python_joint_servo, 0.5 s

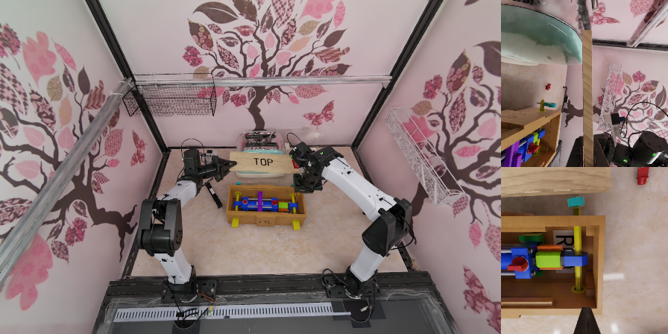R joints 30 101 99 -80 6 33, 313 -145 194, 17 -1 -98, -7 -100 0, 0. L joints -2 101 63 18 60 -76, 439 138 221, 42 -89 -17, 13 -13 98, 6. Camera -128 71 888, 64 -1 -77, -2 -100 -1
right.servo_j([0.526, 1.756, 1.733, -1.403, 0.099, 0.578])
right.gripper.move(0.000)
left.servo_j([-0.042, 1.764, 1.096, 0.316, 1.051, -1.332])
left.gripper.move(0.006)

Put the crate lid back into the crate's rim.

left.servo_j([0.065, 1.433, 0.797, 0.261, 1.088, -1.282])
left.gripper.move(0.000)
